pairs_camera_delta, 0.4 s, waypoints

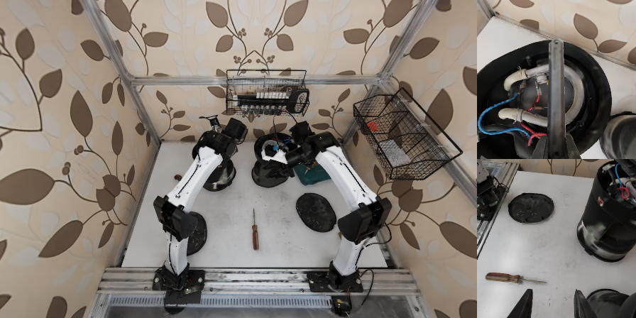R 111 48 752, -77 44 46, -8 -78 62, 34. L -76 -47 821, -22 -7 97, 92 -34 19, 14. Camera 909, -2 -61 -79

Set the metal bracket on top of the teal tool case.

R: position x=+0 y=+0 z=-1 rotation rx=-0.1 ry=+0.3 rz=+0.1 grip=+1 | L: position x=-1 y=+3 z=-4 rotation rx=+0.6 ry=+2.6 rz=+3.5 grip=-14
